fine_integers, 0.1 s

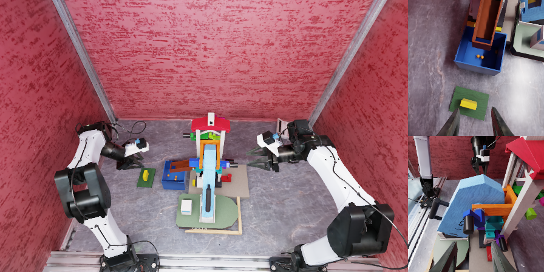R 292 -122 289, 5 94 -35, 100 -4 1, 40. L 346 307 166, 13 -60 -79, -97 -23 1, 38. Camera -122 37 898, 65 1 -76, 2 -100 1
29237,-12233,28885,-15025,-14478,-10556,4009,34595,30661,16649,20667,-16316,7043,3832

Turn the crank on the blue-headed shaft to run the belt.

28765,-13155,28564,-15048,-14283,-10163,4062,34568,30650,16653,20667,-16313,7041,3782
